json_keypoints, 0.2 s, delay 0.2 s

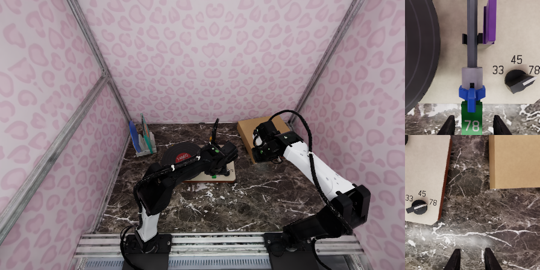R 319 -201 202, 34 5 -94, 17 -98 1, 24. L 301 5 122, 33 -1 -94, -1 -100 0, 38. Camera -115 61 888, 65 0 -76, -1 -100 -1
{"right": {"points": [278.8, -207.3, 314.6, 315.7, -179.2, 201.7, 323.2, -222.2, 202.0]}, "left": {"points": [261.3, 5.6, 234.8, 300.7, -24.4, 121.6, 301.3, 33.7, 121.4]}}

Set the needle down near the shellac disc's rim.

{"right": {"points": [278.7, -207.4, 314.5, 315.4, -179.1, 201.6, 323.1, -222.5, 201.9]}, "left": {"points": [267.5, 6.1, 219.7, 306.5, -24.7, 106.7, 307.4, 33.9, 106.2]}}
